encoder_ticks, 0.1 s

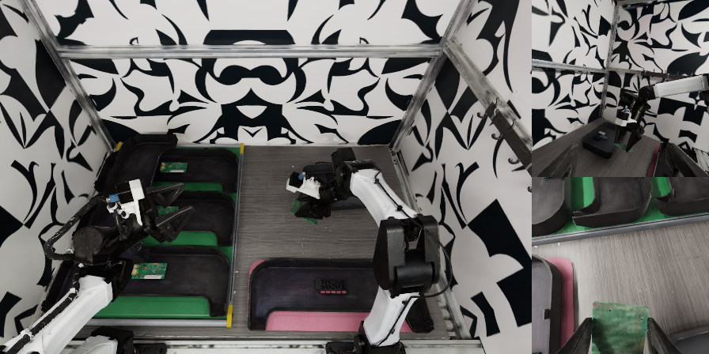R joints 7 106 85 -57 -41 -70, 370 -152 151, 8 67 -74, 99 -15 -3, 47. L joints -8 59 26 61 48 -30, 267 133 348, 47 -84 28, -88 -43 17, 72. Camera -104 -43 911, 61 -1 -79, -1 -100 1
2124,3257,3010,1403,1578,1255,47,1960,2723,2345,2739,2599,1705,72

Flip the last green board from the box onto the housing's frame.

2149,3123,2892,1563,1476,1388,37,1960,2723,2345,2739,2599,1705,72
